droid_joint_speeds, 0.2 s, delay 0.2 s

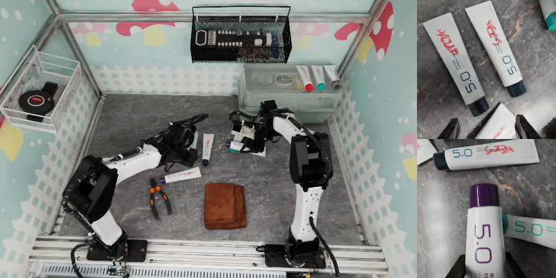R joints 9 121 90 -52 -36 -65, 403 -142 69, 0 59 -81, 98 -17 -12, 35. L joints -34 97 60 -21 2 -9, 348 76 83, 44 -29 -85, -42 -90 9, 48. Camera -167 -17 970, 56 2 -83, 3 -100 0

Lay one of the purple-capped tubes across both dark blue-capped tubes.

[0.27, 0.10, 0.17, 0.03, 0.00, 0.25, 0.78, 0.21, -0.20, -0.21, -0.05, 0.34, 0.56, 0.41]
